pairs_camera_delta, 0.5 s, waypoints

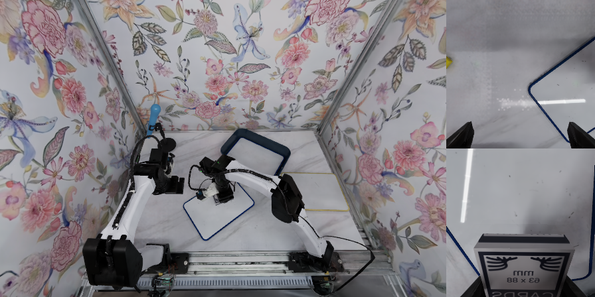R -2 217 870, 1 63 78, -35 -72 59, 64. L -223 172 800, 6 40 91, 100 -1 -6, 94. Camera 886, -1 -64 -77

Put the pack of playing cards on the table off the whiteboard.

R: position x=+57 y=-2 z=-66 rotation rx=+0.4 ry=-0.3 rz=+0.9 grip=-12 | L: position x=+33 y=-40 z=+19 rotation rx=-6.2 ry=-5.3 rz=-11.2
